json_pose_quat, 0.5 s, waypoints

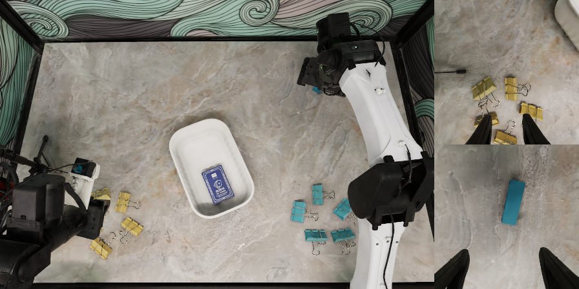R 554 -278 87, 34 -18 -92, -35 -93 6, 73. L 230 263 128, 42 -10 -90, -23 -97 1, 36. Camera 166 -4 753, 30 1 -95, 0 -100 -1
{"right": {"position": [0.554, -0.278, 0.087], "rotation": [0.062, 0.965, -0.171, 0.188], "gripper": 0.073}, "left": {"position": [0.230, 0.263, 0.128], "rotation": [0.029, 0.969, -0.112, 0.219], "gripper": 0.036}}

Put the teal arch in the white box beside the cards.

{"right": {"position": [0.576, -0.303, 0.092], "rotation": [0.074, 0.941, -0.247, 0.220]}, "left": {"rotation": [0.030, 0.969, -0.112, 0.220]}}
